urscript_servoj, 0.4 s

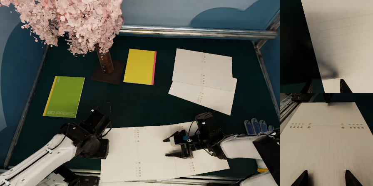R joints 28 97 19 22 -59 -50, 156 -58 17, -14 89 -42, 99 14 -2, 56. L joints -29 66 31 -52 9 -28, 123 208 23, -3 -15 -99, -4 -99 15, 40. Camera 5 54 781, 46 2 -89, 5 -100 1
servoj([0.4802, 1.7009, 0.3368, 0.3868, -1.0244, -0.8688]) # right
rq_move(102) # right
servoj([-0.5106, 1.1474, 0.5374, -0.9048, 0.1637, -0.4900]) # left
rq_move(144) # left

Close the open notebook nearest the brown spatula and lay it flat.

servoj([0.4919, 1.7241, 0.3311, 0.2972, -0.9230, -0.8659]) # right
rq_move(101) # right
servoj([-0.5506, 1.1966, 0.4922, -0.8303, 0.1592, -0.5307]) # left
rq_move(145) # left
